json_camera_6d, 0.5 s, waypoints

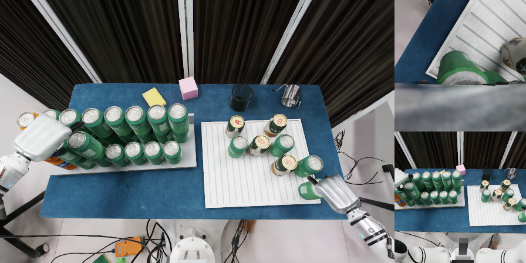R 428 203 738, -8 27 96, -58 -79 18, 85, tips -28 77 137, -35 147 143, -42 84 99, -60 84 95, -65 80 62. L -357 19 602, 17 16 97, 61 -79 3, 75, tips 19 80 135, 31 144 144, 34 83 89, 46 79 72, 62 74 65. Camera 861, 0 -38 -93
{"right": {"position": [0.428, 0.203, 0.738], "rotation": [-0.808, 0.547, -0.221, -0.584, -0.792, 0.177], "gripper": 0.085, "thumb": [-0.028, 0.077, 0.137], "index": [-0.035, 0.147, 0.143], "middle": [-0.042, 0.084, 0.099], "ring": [-0.060, 0.084, 0.095], "little": [-0.065, 0.080, 0.062]}, "left": {"position": [-0.357, 0.019, 0.602], "rotation": [-0.775, -0.588, 0.233, 0.610, -0.792, 0.028], "gripper": 0.075, "thumb": [0.019, 0.080, 0.135], "index": [0.031, 0.144, 0.144], "middle": [0.034, 0.083, 0.089], "ring": [0.046, 0.079, 0.072], "little": [0.062, 0.074, 0.065]}}

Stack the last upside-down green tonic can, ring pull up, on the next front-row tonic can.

{"right": {"position": [0.428, 0.203, 0.740], "rotation": [-0.808, 0.546, -0.221, -0.584, -0.793, 0.174], "gripper": 0.092, "thumb": [-0.028, 0.078, 0.137], "index": [-0.035, 0.147, 0.143], "middle": [-0.042, 0.084, 0.099], "ring": [-0.060, 0.084, 0.095], "little": [-0.065, 0.080, 0.062]}, "left": {"position": [-0.357, 0.015, 0.592], "rotation": [-0.773, -0.590, 0.235, 0.612, -0.790, 0.030], "gripper": 0.083, "thumb": [0.019, 0.081, 0.135], "index": [0.031, 0.144, 0.144], "middle": [0.034, 0.083, 0.089], "ring": [0.046, 0.079, 0.072], "little": [0.062, 0.074, 0.065]}}
